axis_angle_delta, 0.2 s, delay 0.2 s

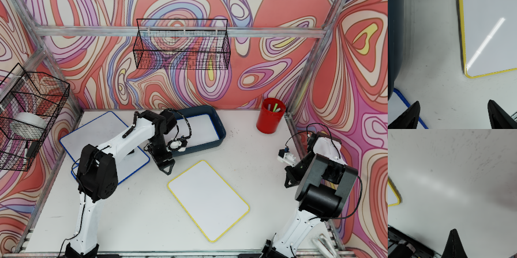R 263 -420 71, -10 29 -95, 29 -90 -31, 0. L 343 71 90, -12 -7 -99, -85 -50 14, 81. Camera -140 -53 883, 65 0 -76, 0 -100 0

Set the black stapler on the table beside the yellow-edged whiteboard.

right position: 0.0 0.0 0.0; rotation: -0.76 0.49 0.43 0.1
left position: 4.2 4.3 1.8; rotation: -0.63 -0.54 -0.55 9.2; gripper: 8.1
